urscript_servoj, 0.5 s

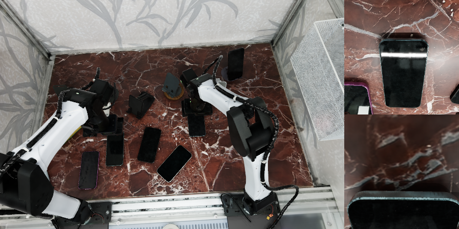R joints 24 125 91 -56 0 24, 373 -139 13, 0 -1 -100, 0 -100 1, 72. L joints -19 97 75 -69 0 -20, 275 207 109, -5 1 -100, 1 -100 -2, 90. Camera 13 -34 864, 39 0 -92, -5 -100 -2
servoj([0.4260, 2.1777, 1.5812, -0.9715, 0.0035, 0.4175]) # right
rq_move(53) # right
servoj([-0.3365, 1.6902, 1.3029, -1.2057, 0.0010, -0.3463]) # left
rq_move(3) # left

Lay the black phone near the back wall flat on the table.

servoj([0.4249, 2.1441, 1.6073, -1.0201, 0.0137, 0.4122]) # right
rq_move(1) # right
rq_move(0) # left
